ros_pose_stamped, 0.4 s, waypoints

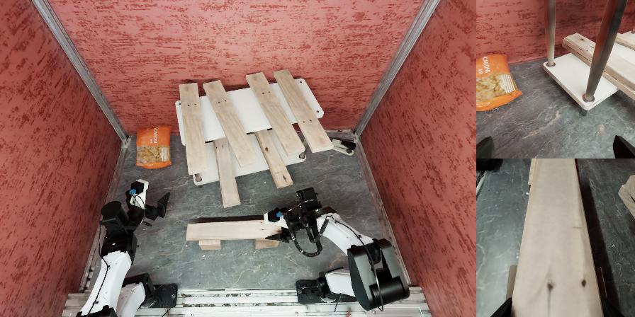R 201 -120 94, 1 83 -55, 100 0 2, 65. L 313 278 189, 89 -37 -27, -38 -93 1, 93. Camera -99 -18 1005, 56 0 -83, -3 -100 -2
right_pose: {position: {x: 0.2006, y: -0.1200, z: 0.0941}, orientation: {x: -0.620, y: -0.627, z: -0.340, w: 0.327}}
right_gripper: {position: 0.0652}
left_pose: {position: {x: 0.3135, y: 0.2782, z: 0.1892}, orientation: {x: 0.783, y: -0.150, z: 0.591, w: 0.121}}
left_gripper: {position: 0.0926}

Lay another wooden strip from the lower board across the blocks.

right_pose: {position: {x: 0.1927, y: -0.1163, z: 0.0949}, orientation: {x: -0.617, y: -0.626, z: -0.327, w: 0.348}}
right_gripper: {position: 0.0927}
left_pose: {position: {x: 0.3134, y: 0.2783, z: 0.1889}, orientation: {x: 0.783, y: -0.150, z: 0.591, w: 0.120}}
left_gripper: {position: 0.0929}
